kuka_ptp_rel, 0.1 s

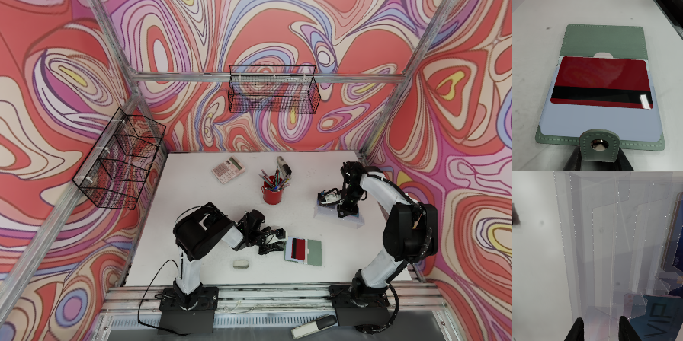R joints 1 98 74 -69 -1 -73, 289 -293 98, -6 3 -100, 96 -28 -7, 26. L joints -45 111 35 32 43 32, 184 -41 13, -10 -85 -51, -99 11 2, 21. Camera -124 74 888, 63 -1 -77, -2 -100 1

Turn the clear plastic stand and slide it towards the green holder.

R: PTP_REL {A1 0.27, A2 -0.60, A3 -0.73, A4 0.48, A5 0.23, A6 0.11}
R: GRIP(27.0)
L: GRIP(13.9)
